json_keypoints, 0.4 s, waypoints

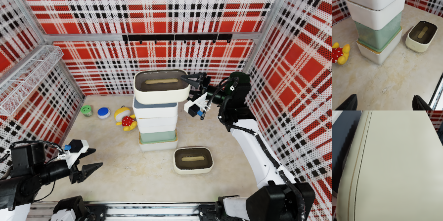R 370 -131 434, 42 91 3, -5 -1 100, 70. L 159 202 264, 53 -69 -50, -79 -61 -1, 62. Camera -53 -65 795, 64 0 -77, -1 -100 -1
{"right": {"points": [318.8, -240.1, 431.0, 371.8, -131.2, 388.8, 367.5, -131.7, 479.2]}, "left": {"points": [95.3, 284.5, 323.7, 126.6, 177.3, 263.6, 191.8, 227.2, 264.7]}}

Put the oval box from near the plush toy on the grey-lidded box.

{"right": {"points": [325.3, -237.6, 412.4, 377.5, -129.1, 370.6, 376.8, -129.6, 456.3]}, "left": {"points": [95.1, 284.5, 324.5, 126.4, 177.1, 264.5, 192.1, 227.4, 265.8]}}
